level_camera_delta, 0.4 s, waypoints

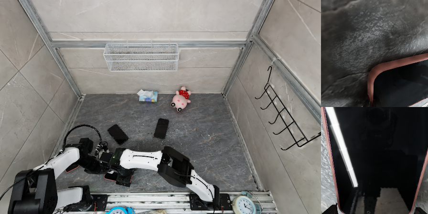R -166 861 235, 2 100 -1, 19 0 98, 73. L -304 869 259, 41 91 -9, 89 -42 -17, 5. Camera 888, 0 77 64, 100 0 0

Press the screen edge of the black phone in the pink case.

R500511500500500500501 L493521499502502507498
